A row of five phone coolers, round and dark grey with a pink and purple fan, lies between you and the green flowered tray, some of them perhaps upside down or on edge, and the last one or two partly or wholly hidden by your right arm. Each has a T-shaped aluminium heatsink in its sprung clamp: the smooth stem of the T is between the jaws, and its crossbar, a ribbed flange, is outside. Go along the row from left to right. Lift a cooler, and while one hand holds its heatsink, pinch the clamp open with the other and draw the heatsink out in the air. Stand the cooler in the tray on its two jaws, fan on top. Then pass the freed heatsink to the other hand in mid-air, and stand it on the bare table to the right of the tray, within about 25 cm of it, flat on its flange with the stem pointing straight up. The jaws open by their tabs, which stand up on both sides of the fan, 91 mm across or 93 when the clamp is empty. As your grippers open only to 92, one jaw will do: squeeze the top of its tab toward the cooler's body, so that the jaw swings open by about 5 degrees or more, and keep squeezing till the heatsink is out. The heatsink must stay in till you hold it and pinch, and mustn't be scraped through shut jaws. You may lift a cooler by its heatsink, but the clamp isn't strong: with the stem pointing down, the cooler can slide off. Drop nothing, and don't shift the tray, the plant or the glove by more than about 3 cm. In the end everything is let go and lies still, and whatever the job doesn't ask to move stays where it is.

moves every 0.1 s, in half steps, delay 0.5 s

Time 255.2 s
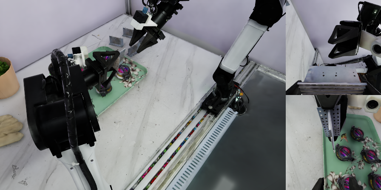C549 R495615401436561454430477567033 L483616386570497571518404478075

R479444476493488522500
R480442477493488522500
R482442476493488522500
R482442476493490522500
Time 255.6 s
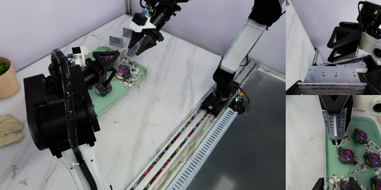C549 R494616398438561452427477564033 L483616386570497571518404478075

R486448478493490519500
R490462482495492515500
R498472489495496510500
R499484493497498505500
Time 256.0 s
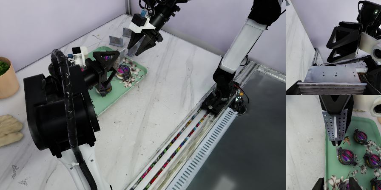C549 R493616398438561451427476564033 L483616386570497571518404478075

R502490496
R502496499
hold
hold
